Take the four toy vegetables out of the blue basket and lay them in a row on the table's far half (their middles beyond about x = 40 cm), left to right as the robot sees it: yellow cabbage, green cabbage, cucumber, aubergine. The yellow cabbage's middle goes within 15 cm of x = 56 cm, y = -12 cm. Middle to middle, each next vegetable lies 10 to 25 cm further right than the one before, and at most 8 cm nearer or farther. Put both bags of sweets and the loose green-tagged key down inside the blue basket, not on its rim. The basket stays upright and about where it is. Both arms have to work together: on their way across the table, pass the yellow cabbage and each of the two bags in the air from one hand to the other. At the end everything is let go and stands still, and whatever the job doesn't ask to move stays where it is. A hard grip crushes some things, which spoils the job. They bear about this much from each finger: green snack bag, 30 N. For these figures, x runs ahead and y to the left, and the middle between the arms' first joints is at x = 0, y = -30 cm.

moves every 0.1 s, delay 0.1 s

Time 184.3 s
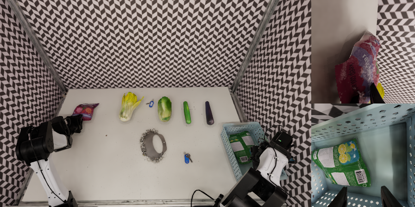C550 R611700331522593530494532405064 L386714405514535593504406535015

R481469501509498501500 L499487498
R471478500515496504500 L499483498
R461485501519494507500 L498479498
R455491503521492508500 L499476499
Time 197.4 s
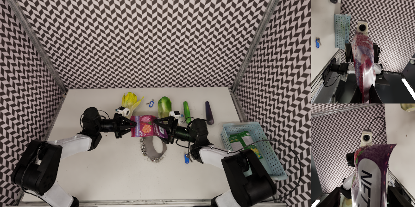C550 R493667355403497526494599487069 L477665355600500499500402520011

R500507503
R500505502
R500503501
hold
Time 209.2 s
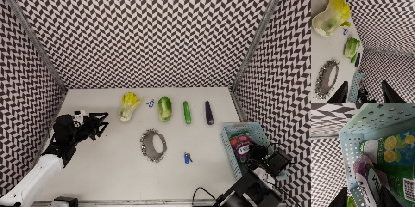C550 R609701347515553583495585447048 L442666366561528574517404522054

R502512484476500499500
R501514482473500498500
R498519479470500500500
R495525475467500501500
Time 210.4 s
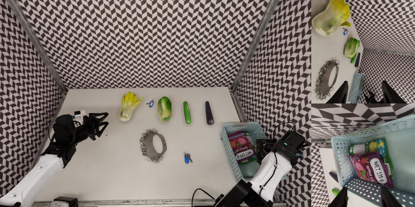C550 R609685338521581555499556417048 L442666366561528574517404522054

R446498490491502506500
R452499489492504505500
R458500489493505503500
R470502487493506502500
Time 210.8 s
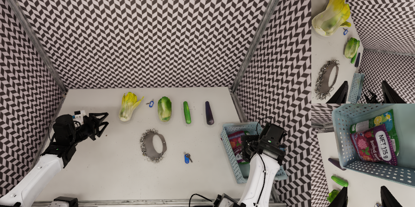C550 R592682340515583554501555416048 L442666366561528574517404522054

R477504487492507502500
R482505487492507501500
R483505488493506501500
R486502488494505500500
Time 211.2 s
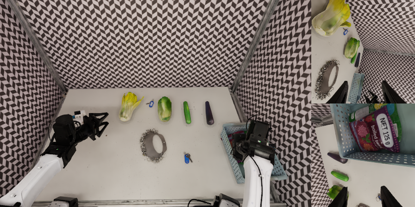C550 R583681341514584553499553415048 L442666366561528574517404522054

R490501487494505499500
R492501488494504499500
R493500488495504498500
R493499489495503498500
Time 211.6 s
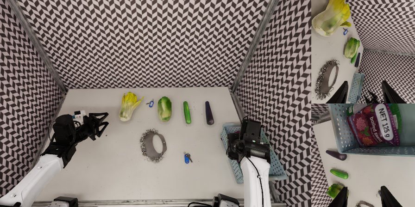C550 R579681340514585551497552415048 L442666366561528574517404522054

R493498490495503498500
R496498490496503498500
R499497490496503497500
R502497490496503497500
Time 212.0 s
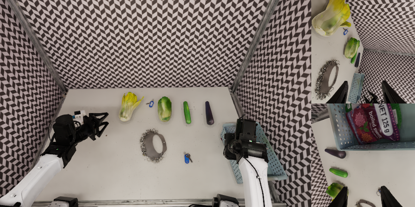C550 R576681341514585551496552414048 L442666366561528574517404522054

R502497490496502497500
R502497490496502497500
R502497490496501497500
R502498491497501498500
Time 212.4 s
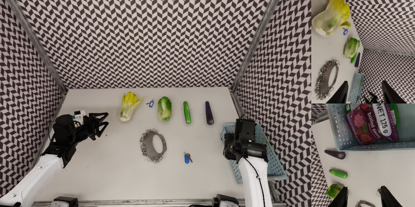C550 R576681340516585550495551414048 L442666366561528574517404522054

R501499493
R500500495
R500500498
hold
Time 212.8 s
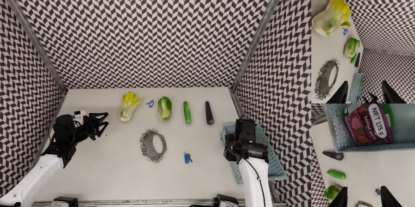C550 R576681338517586547495549413048 L442666366561528574517404522054

hold
hold
hold
hold
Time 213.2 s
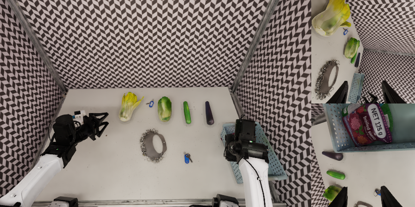C550 R576681338517587547495548413048 L442666366561528574517404522054

hold
hold
hold
hold
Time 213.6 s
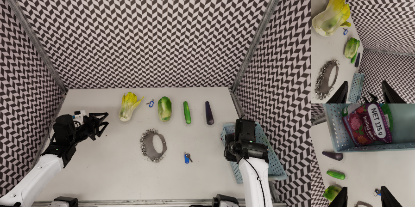C550 R576681338517587547495548413048 L442666366561528574517404522054

hold
hold
hold
hold
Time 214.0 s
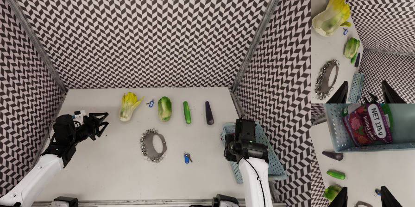C550 R576681338517586547495549413048 L442666366561528574517404522054

done
